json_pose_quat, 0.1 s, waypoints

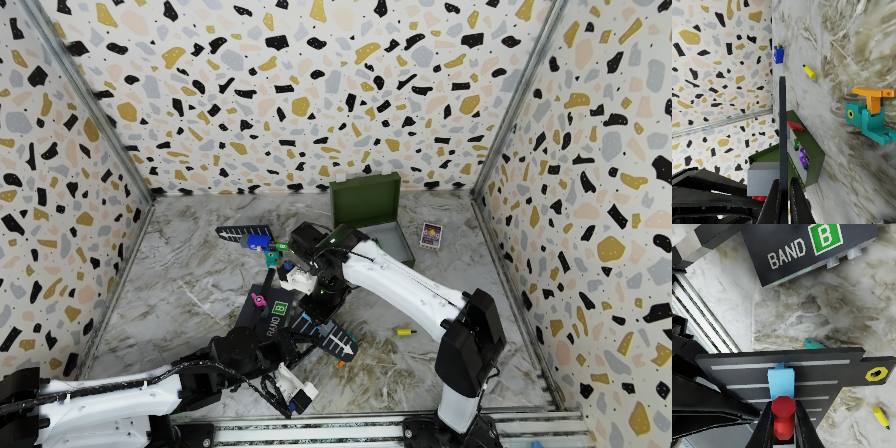R 199 -25 186, -13 23 -97, 80 -55 -24, 14. L 155 -15 166, 41 -85 -35, -7 35 -93, 5. Camera -119 -55 884, 64 -2 -77, -3 -100 0
{"right": {"position": [0.199, -0.025, 0.186], "rotation": [0.131, -0.881, -0.454, 0.005], "gripper": 0.014}, "left": {"position": [0.155, -0.015, 0.166], "rotation": [0.152, -0.145, 0.808, -0.550], "gripper": 0.005}}

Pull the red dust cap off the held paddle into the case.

{"right": {"position": [0.212, -0.004, 0.192], "rotation": [0.137, -0.878, -0.458, -0.011], "gripper": 0.000}, "left": {"position": [0.151, -0.016, 0.165], "rotation": [0.144, -0.139, 0.811, -0.550], "gripper": 0.000}}
